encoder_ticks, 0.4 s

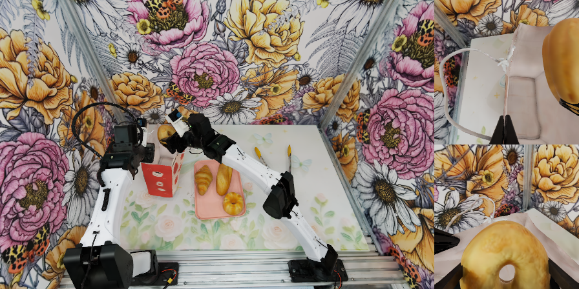R joints 49 142 146 -22 -12 3, 425 247 283, 45 84 -30, 86 -50 -11, 79. L joints 5 74 73 -40 1 11, 371 331 271, 75 4 -66, -6 -99 -14, 2. Camera -137 72 888, 65 -2 -76, -2 -100 1
2606,3668,3709,1803,1915,2077,79,2108,2890,2879,1592,2058,2175,2

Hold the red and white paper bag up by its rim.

2612,3663,3710,1835,1935,2084,75,2108,2890,2879,1592,2058,2175,0
